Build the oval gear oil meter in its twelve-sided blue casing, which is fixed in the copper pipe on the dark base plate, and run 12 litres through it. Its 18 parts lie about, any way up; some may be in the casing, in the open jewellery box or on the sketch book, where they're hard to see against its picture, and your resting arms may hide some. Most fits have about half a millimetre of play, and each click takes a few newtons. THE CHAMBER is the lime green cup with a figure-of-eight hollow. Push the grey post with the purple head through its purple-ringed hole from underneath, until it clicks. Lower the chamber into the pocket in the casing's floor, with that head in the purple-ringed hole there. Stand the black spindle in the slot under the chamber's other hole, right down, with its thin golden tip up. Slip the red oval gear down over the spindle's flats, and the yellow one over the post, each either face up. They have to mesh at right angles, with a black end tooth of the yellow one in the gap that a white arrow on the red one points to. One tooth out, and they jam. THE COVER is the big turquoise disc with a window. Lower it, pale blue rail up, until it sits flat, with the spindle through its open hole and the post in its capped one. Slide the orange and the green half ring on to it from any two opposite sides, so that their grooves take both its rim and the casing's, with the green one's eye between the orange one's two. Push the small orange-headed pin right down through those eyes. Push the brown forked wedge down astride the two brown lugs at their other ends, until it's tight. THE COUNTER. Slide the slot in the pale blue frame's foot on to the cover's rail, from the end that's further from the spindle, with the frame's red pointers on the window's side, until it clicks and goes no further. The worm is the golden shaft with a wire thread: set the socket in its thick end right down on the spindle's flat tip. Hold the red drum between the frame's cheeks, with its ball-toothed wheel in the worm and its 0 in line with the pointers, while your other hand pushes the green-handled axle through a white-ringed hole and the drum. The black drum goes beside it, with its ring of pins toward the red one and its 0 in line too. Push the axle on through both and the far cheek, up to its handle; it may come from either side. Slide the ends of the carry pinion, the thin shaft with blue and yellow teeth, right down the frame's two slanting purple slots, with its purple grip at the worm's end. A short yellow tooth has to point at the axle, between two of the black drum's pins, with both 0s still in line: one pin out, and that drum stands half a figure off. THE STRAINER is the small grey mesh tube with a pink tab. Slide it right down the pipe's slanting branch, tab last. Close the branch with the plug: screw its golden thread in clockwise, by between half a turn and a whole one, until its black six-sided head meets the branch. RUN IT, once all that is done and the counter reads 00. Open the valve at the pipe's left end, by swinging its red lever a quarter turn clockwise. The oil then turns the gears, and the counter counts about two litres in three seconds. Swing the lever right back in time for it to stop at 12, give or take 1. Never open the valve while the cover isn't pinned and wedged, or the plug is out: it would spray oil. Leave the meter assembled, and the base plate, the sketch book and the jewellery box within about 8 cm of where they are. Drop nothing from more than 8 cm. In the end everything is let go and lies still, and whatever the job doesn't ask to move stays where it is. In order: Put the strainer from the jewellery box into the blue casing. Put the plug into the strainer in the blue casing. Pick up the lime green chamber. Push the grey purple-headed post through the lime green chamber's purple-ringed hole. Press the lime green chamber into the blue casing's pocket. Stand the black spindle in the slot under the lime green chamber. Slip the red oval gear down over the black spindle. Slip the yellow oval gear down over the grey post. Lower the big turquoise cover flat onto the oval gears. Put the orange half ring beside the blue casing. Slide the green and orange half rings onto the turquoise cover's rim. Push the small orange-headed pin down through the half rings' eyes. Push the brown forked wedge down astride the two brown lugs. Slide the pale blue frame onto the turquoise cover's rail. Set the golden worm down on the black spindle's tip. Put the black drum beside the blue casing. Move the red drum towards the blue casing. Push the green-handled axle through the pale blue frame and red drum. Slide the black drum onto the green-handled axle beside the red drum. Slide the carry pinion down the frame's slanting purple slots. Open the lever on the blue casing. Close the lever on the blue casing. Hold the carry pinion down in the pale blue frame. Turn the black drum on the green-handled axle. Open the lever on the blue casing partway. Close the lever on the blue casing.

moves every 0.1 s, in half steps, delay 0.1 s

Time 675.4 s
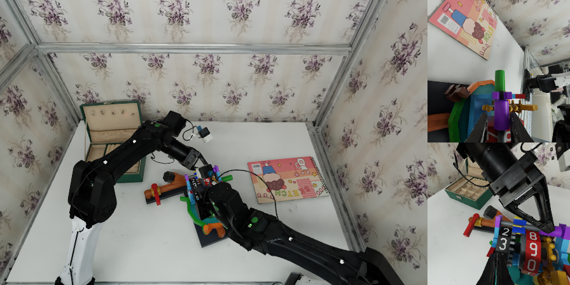C550 R487670347447545572583512554000 L498677368582550474523428435024

L510496500508500504500
L506494501508498504500
L504494502508498504500
L504494502508500504500
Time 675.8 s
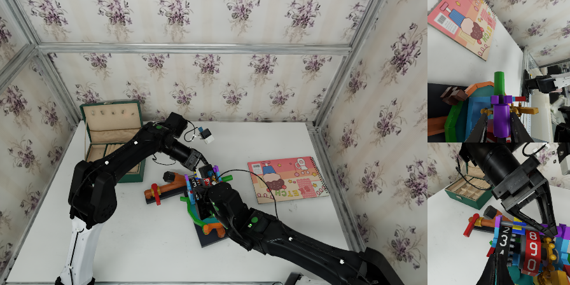C550 R487670347447545572583512554000 L499677367583550473523427435024

L504494502510500503500
L504492502508500501500
L504492502507500502500
L501492502507500502500
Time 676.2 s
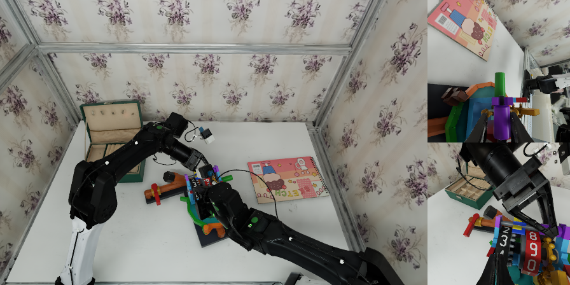C550 R487670347447545572583512554000 L499678368582550474523428434024

L500492500
L498492501
L498492501
L498492501
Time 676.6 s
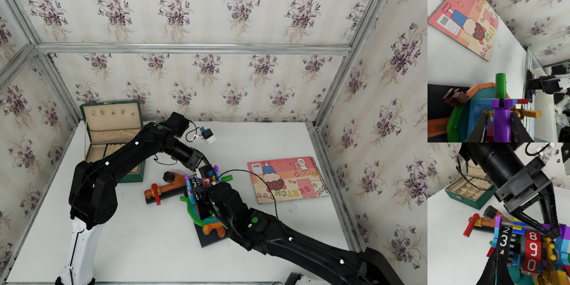C550 R487670347447545572583512554000 L500678368582552475525430433024

L497492500
L497492500
L499494498
L500494500
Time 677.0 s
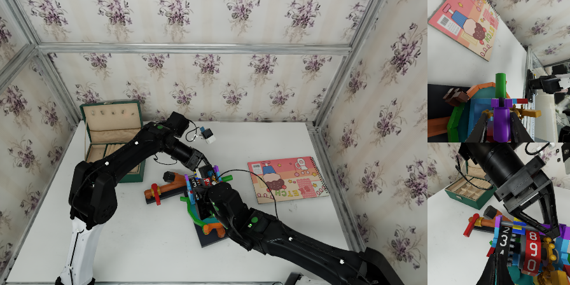C550 R487670347447545572583512554000 L500677368581553475525430433024

L502496499
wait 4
L502498499
L502498499499500498490
L502498499499500498490
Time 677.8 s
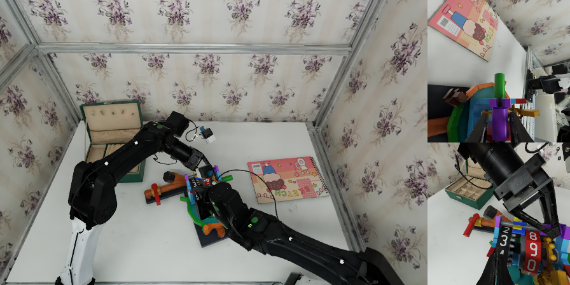C550 R487670347447545572583512554000 L500677368582552476524431432022

L502498499499500498495
hold
hold
hold
L500500500499500498483
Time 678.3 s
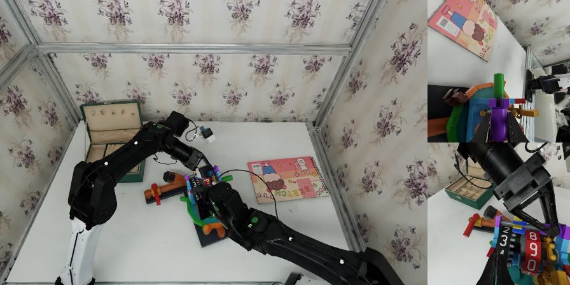C550 R487670347447545572583512554000 L500677367582552475524431432018

L502500499499500498483
L502500499499500498484
hold
hold
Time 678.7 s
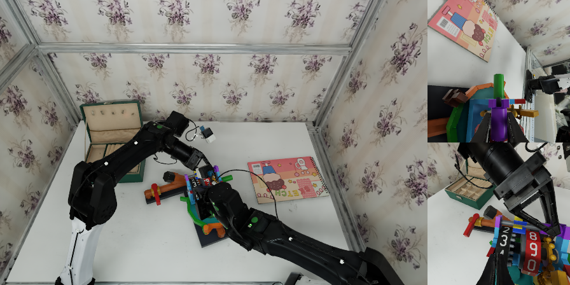C550 R487670347447545572583512554000 L500676368582552476524430432017

hold
hold
L498500501
L497496505
L497494505
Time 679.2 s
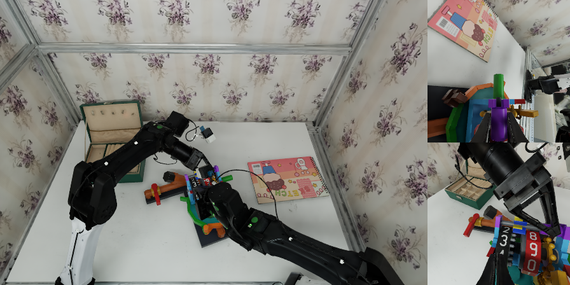C550 R487670347447545572583512554000 L500677367582552475524430433017

L498494507
L496492508
L496492511
L496494511
L496496508
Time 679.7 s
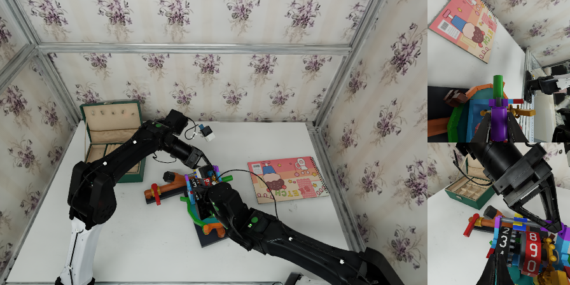C550 R487670347447545572583512554000 L500674368582551476523431432017

L498506504
L500514503494502502490
L498520504495500504490
L499522506
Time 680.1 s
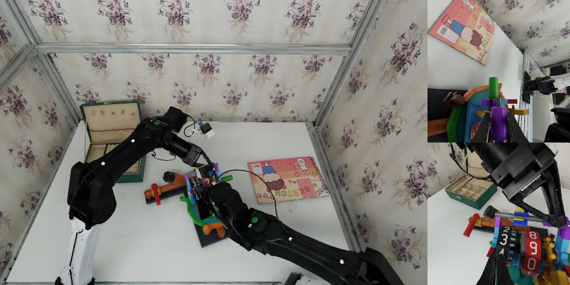C550 R487670347447545572583512554000 L499672369583550476522431431017

L499522506
L499522506
L499522506
L498520504
L498518504
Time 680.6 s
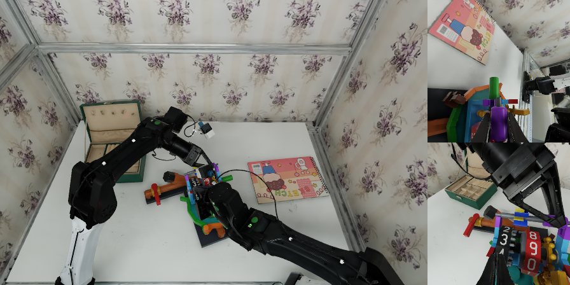C550 R487670347447545572583512554000 L499672369583550476522430432017

L500514503
L498514501
L500510500
hold
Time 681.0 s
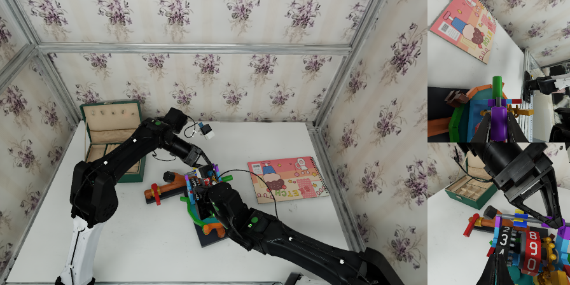C550 R487670347447545572583512554000 L499674369583551475523430433017

hold
L499496498
L500496500
L499496498
L499496498
L500496500
L498496501
L497496500
L497496500
L499496498
L499494498
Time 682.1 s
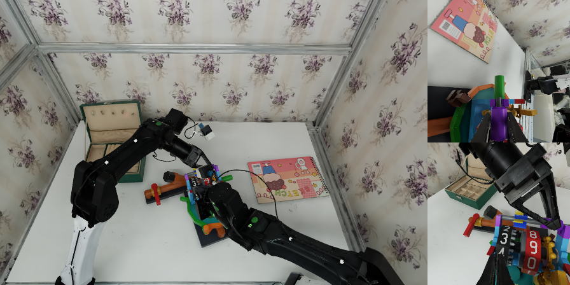C550 R487670347447545572583512554000 L499675369582551475524430433017

L499494498
L500494500
L500494500
R500508510 L502492496
R499514521499502498500 L503492495
R498518527 L502492496
R495512527 L503492498
R494500522504500505500 L503494498
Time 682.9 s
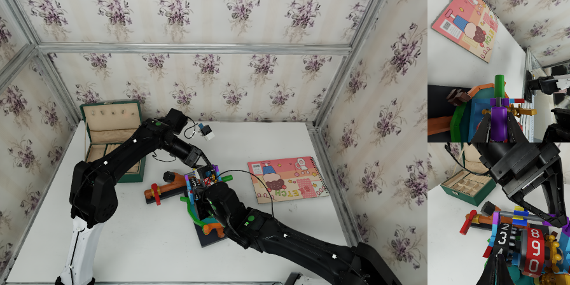C550 R487674348449548571584511553000 L499675369582552476524430432017

R494494518505500506500 L502494499
R494494515507500505500 L502494499
R495498514507500505500 L502494499
R499498511505500503500 L502494499
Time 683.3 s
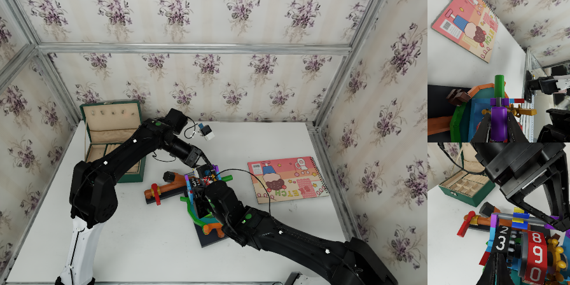C550 R486675350448547571584512553000 L499675369582552476525430433017

R502502509 L502494499
R503506500 L502494499
R505510493 L502494499
R507516489 L502494499
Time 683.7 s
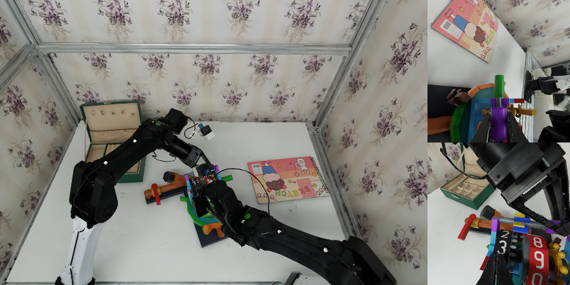C550 R485675351448546572584512553000 L499675369582552476525430433017

R510518490 L502494499
R510520487 L502496499
R513524487 L502496499
R513526487 L502496499
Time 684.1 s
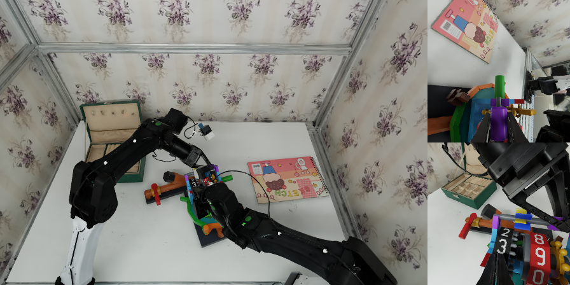C550 R485676350447544572583512554000 L499675369582552476525430433017

R514528489 L502496499
R514530489
R514532489
R515534490
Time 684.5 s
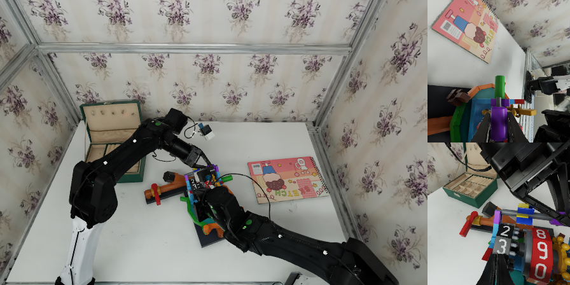C550 R485677348446543572583512555000 L499675369582552476525430433017

R515534490
R517534492
R518536494496504495500
R516536495496504495500
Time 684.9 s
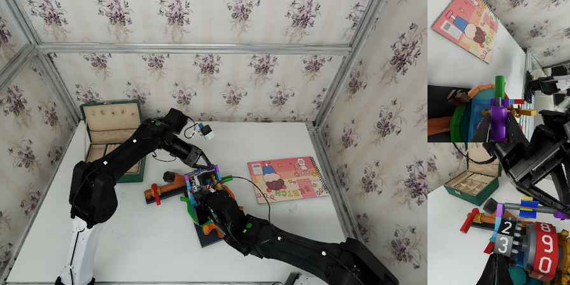C550 R485679347445543572582512556000 L499675369582552476525430432017

R518540496495504497500
R518544496493504495500
R518548496493504495500
R516548495492504493500
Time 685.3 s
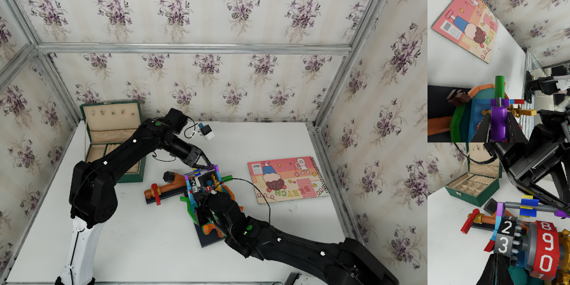C550 R485679347444541572582513556000 L499675369582552476525430432017

R516548495491504492500
R518548491490506490500
R520548487490506490500
R524546481491506489500
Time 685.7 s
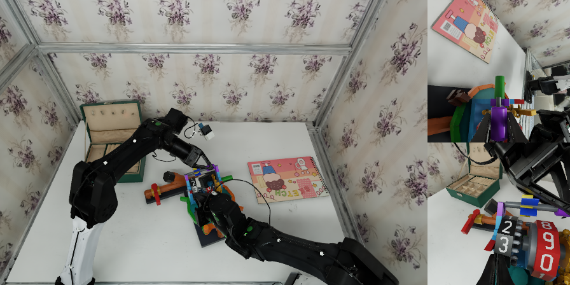C550 R485680346444540572582513556000 L499675369582552476524430432017

R525538480491506489500
R525510486494506492500
R518476491498506497500
R515456503
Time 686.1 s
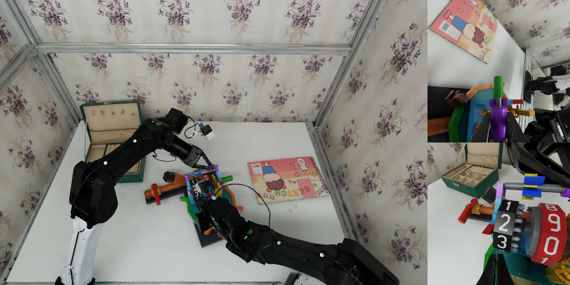C550 R487684343446545571582511555000 L499674369582551476524430433017

R508448514
R505456519
R505470519
R506480518
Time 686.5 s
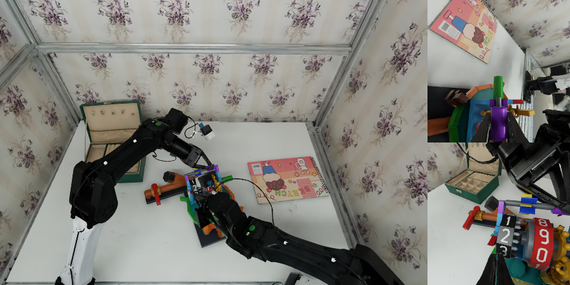C550 R487677345446544572583512555000 L499674369582551476524430433017

R504484518
R502488516
R500490516
R501494512
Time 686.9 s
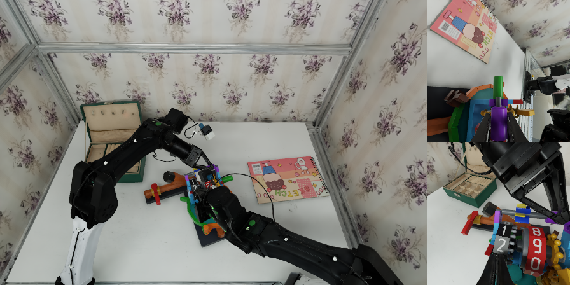C550 R487674347447544572584512553000 L499674369582551476524430433017

R501494514
R500496516
R500496516
R500494510
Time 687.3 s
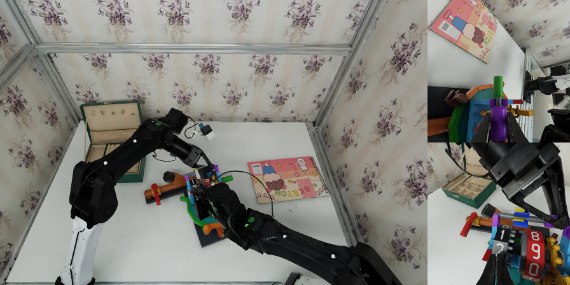C550 R486674348448545572584512553000 L499674369582551476524430433017

R502494506
R502494506
R502494506
R502494506
R501496504
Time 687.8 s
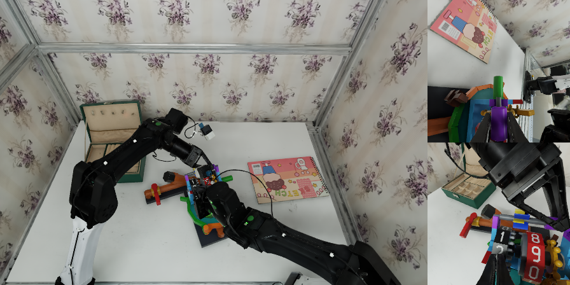C550 R486673349448545572584512553000 L499674369582551476524430433017

hold
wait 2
R499502506
R497504512
R495506514
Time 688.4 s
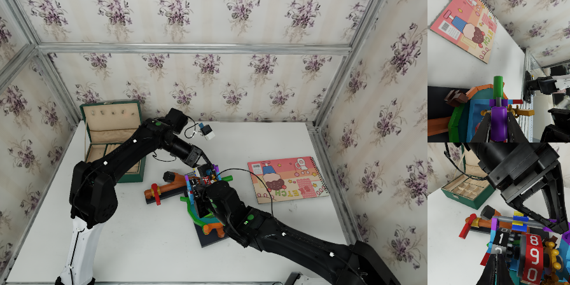C550 R486673350448545572584512553000 L499674369582551476524430433017

R494506512
R493502508
R493498508
R494502505
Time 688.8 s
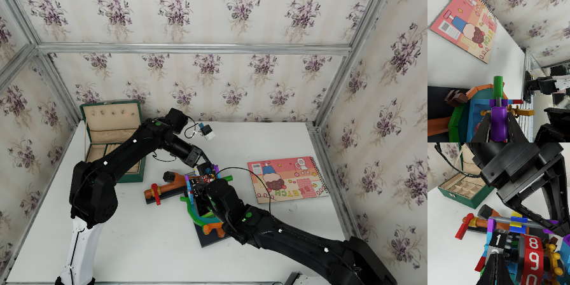C550 R486675352448546572584511553000 L499674369582551476524430433017

R495504504
R497506500
R498508497
R498510491
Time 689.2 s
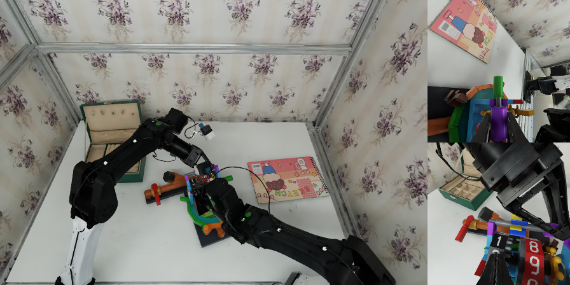C550 R486674352448545573584511553000 L499674369582551476524430433017

R499512486
R501516482
R505518481
R507522477
R509526475
R508528478
